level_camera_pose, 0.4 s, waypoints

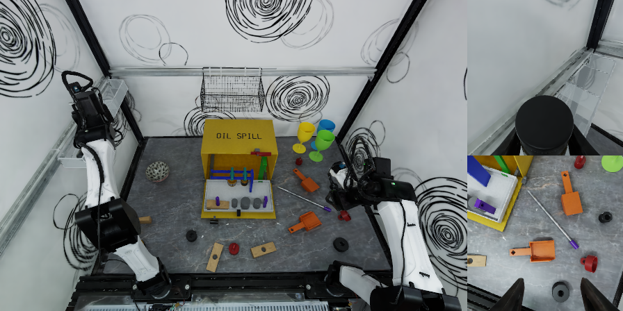R 373 672 367, -16 89 43, 93 0 36, 61. L -500 481 593, -63 27 73, 76 3 65, 45. Camera 901, 1 77 64, 100 -1 0
R593668342484589543593500536061 L375620398437527573576503565045

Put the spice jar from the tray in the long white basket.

R593668342484589543593499536060 L374621399437529572576501565034
